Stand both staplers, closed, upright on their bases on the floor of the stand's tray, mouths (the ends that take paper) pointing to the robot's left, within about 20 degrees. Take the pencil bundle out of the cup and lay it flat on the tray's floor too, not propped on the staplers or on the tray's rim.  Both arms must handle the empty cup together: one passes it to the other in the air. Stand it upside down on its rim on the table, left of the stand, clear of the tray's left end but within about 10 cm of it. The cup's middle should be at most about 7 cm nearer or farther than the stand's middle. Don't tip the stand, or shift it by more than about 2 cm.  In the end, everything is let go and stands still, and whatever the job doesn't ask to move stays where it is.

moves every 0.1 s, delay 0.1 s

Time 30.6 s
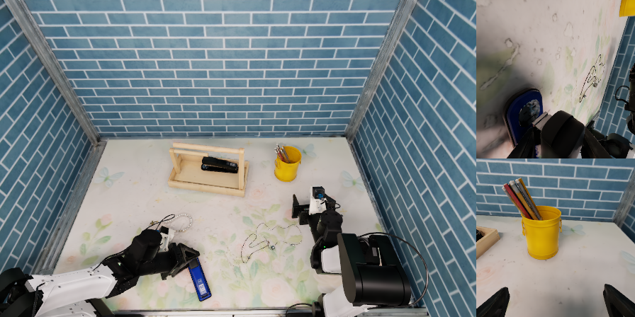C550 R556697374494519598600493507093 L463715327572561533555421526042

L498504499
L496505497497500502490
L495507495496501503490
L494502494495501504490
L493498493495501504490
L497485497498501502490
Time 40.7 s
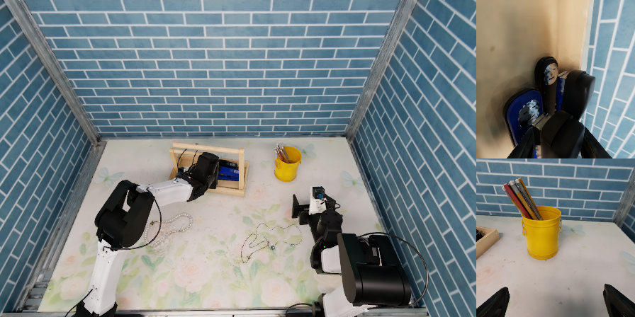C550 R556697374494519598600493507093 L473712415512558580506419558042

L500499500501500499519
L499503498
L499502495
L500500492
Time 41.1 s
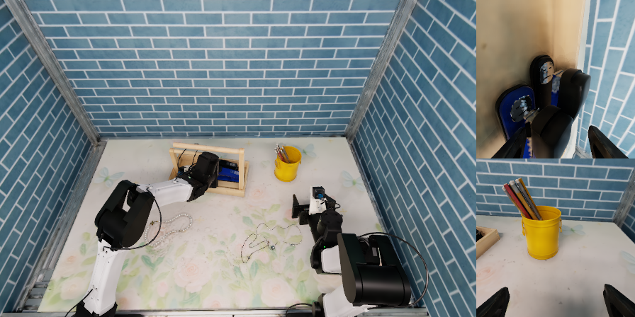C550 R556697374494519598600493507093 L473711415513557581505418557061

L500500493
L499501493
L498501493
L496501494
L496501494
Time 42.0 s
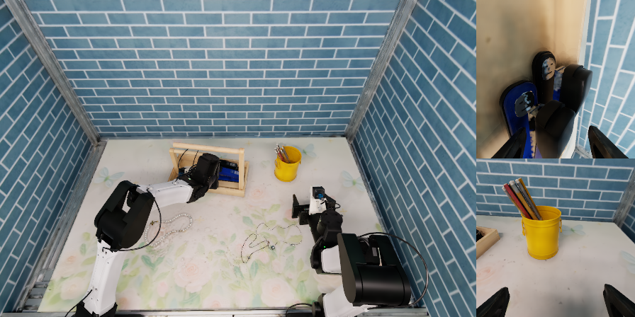C550 R556697374494519598600493507093 L474711414514556581505418556061

L497502498
L497504498
L497504498
L498503499
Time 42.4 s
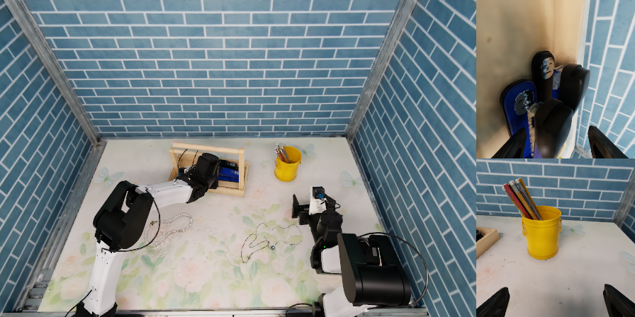C550 R556697374494519598600493507093 L474710414514557581505418556061

L498502500
hold
hold
hold
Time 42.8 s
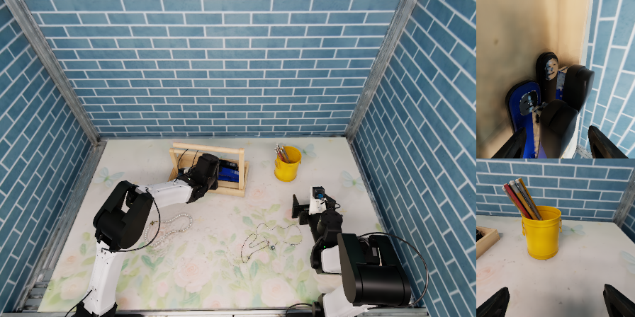C550 R556697374494519598600493507093 L474711413513558581506418557061

hold
L495504492497499503500
L492508483494499505500
L492500476494499504500
L495492472495499503500
L498484471498500504500
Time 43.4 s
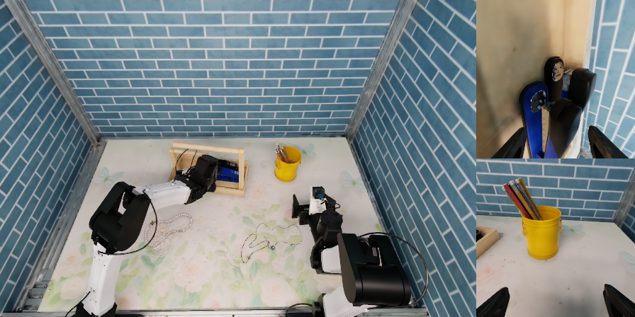C550 R556697374494519598600493507093 L471711409511561579507420560061

L500477473500500504500
L508474465504503507500
L515472457506505510500
L524476442509511515500
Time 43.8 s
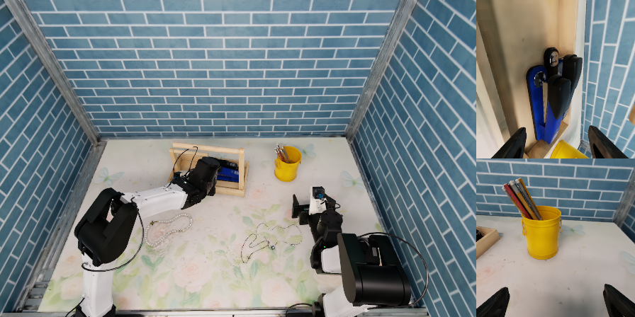C550 R556697374494519598600493507093 L473702399510559580511420558061

L529477435511515519500
L531480436513518521500
L532478442515519521500
L533484462517520524500
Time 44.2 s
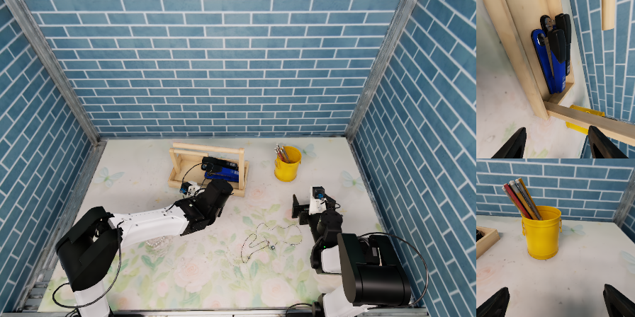C550 R556697374494519598600493507093 L484694377516554583534418546061

L534490478518520527500
L540496499518523535500
L546503512516526543500
L560496525517530546500
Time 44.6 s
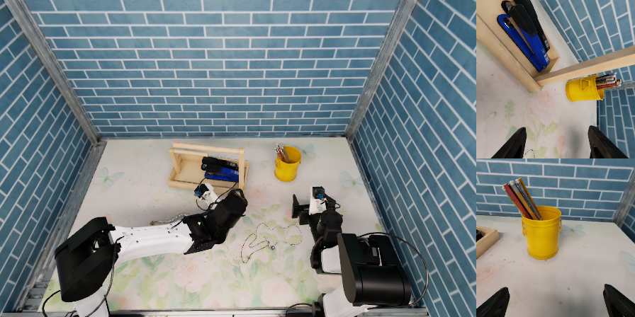C550 R556697374494519598600493507093 L496689368524545586562425522061

L569486531517532545500
L574474534522531536500
L574470537526530527500
L559491537526526520500
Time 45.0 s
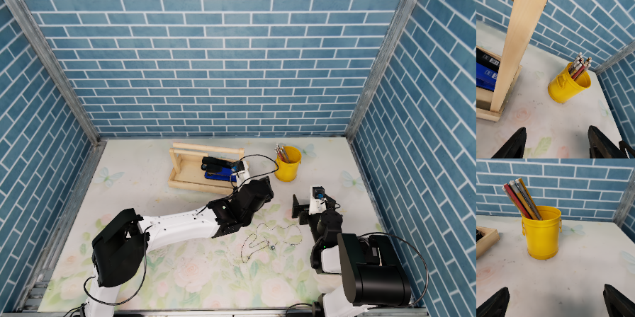C550 R556697374494519598600493507093 L517679378532536588586450489061

L548507539527522514500
L529527538524517511500
L518535536523514509500
L512529530521511506500
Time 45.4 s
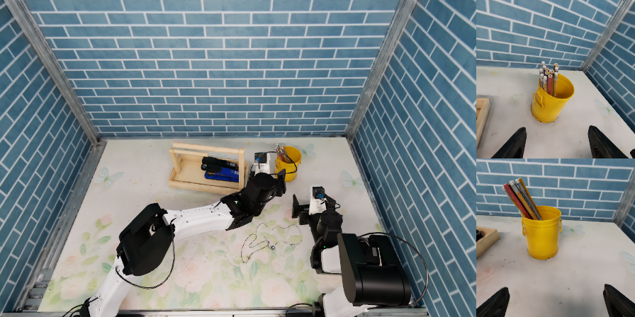C550 R556697374494519598600493507093 L529682389544523587588469464061

L509523524520510503500
L508517521519509501500
L507514521518508501500
L506496521516505497500
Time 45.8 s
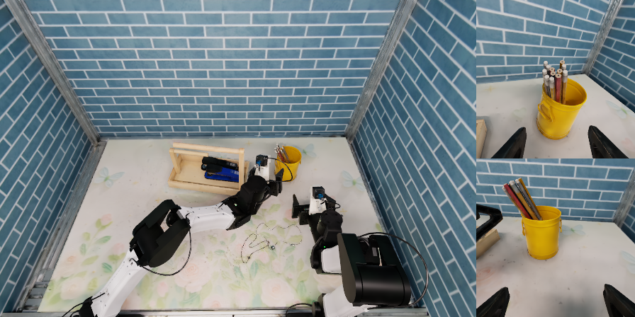C550 R556697374494519598600493507093 L529689397548511587587480455061

L506475521515503494500
L506471514512503493500
L506479507509503495500
L505498503505504498500
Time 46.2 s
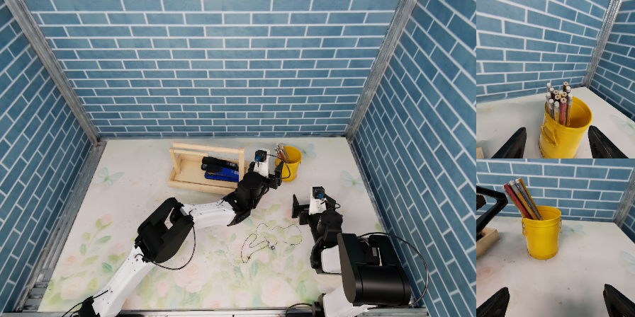C550 R556697374494519598600493507093 L530684403548500588586481452061

L505506501503504500500
L505507502503504500500
L504507502503503500500
L504508502502502500500
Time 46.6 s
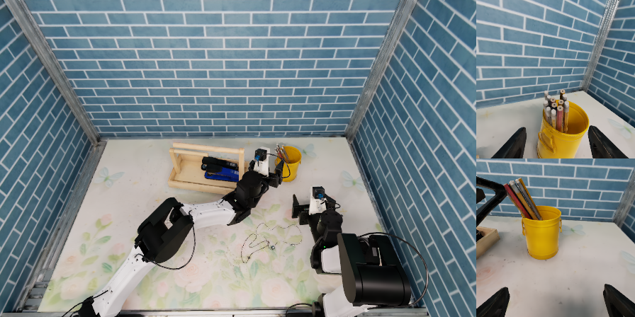C550 R556697374494519598600493507093 L530682403550497587585481451061

L502509502
L502505501
hold
L500496501
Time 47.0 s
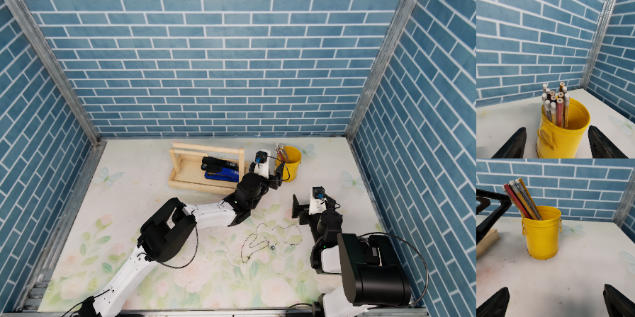C550 R556697374494519598600493507093 L531685403551497586584483449061

L500497501
hold
hold
L499502500
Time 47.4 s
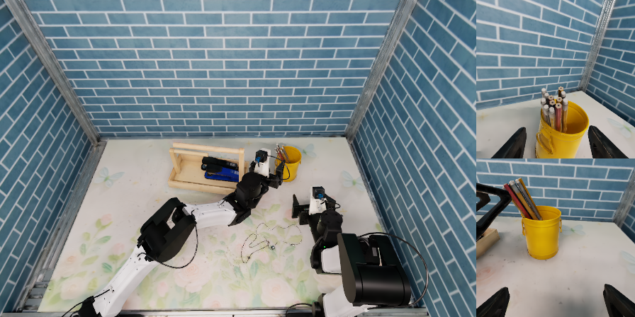C550 R556697374494519598600493507093 L531684403551495586584482449061

hold
L499502500
L499502500
L499502500
L504508507497499503511
L508514513496499505511
L512512522496499504506
L513512526497498504500
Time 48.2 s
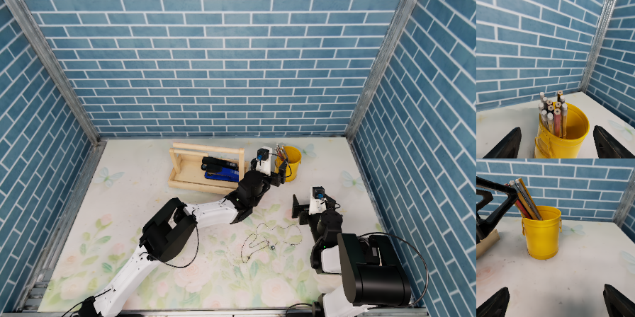C550 R556697374494519598600493507093 L533683406551495586584482449071

L512510524497499503500
L511507519498499502500
L508506512
L507504508499501502500
